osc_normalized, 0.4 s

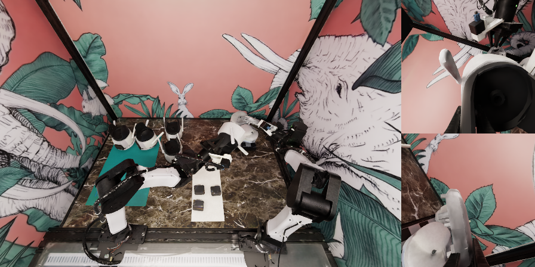R 499 -333 232, 84 52 -15, 45 -51 73, 14. L 348 -110 266, 69 -69 22, -4 -34 -94, 17. Camera -56 -34 795, 64 3 -77, 6 -100 1

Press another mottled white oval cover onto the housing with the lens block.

[-0.051, 0.195, 0.090, 0.291, 0.332, 0.050, 1.00, 0.000, 0.000, 0.000, 0.000, 0.000, 0.000, 1.00]
